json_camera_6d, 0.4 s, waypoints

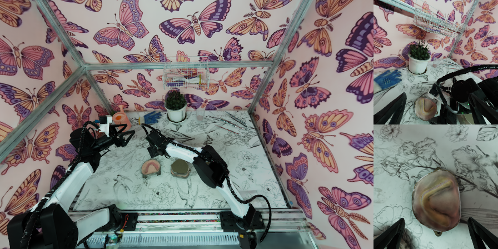R -175 148 850, -30 14 95, 86 -40 33, 95. L -290 22 661, 71 -49 50, 68 30 -67, 95. Camera 798, -1 -64 -77
{"right": {"position": [-0.175, 0.148, 0.850], "rotation": [-0.426, -0.905, 0.000, 0.855, -0.403, 0.326], "gripper": 0.095}, "left": {"position": [-0.290, 0.022, 0.661], "rotation": [-0.175, -0.817, -0.550, 0.681, 0.303, -0.667], "gripper": 0.095}}

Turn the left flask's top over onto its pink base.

{"right": {"position": [-0.177, 0.160, 0.877], "rotation": [-0.436, -0.900, 0.016, 0.854, -0.408, 0.323], "gripper": 0.095}, "left": {"position": [-0.290, 0.022, 0.661], "rotation": [-0.175, -0.817, -0.550, 0.681, 0.303, -0.667], "gripper": 0.095}}
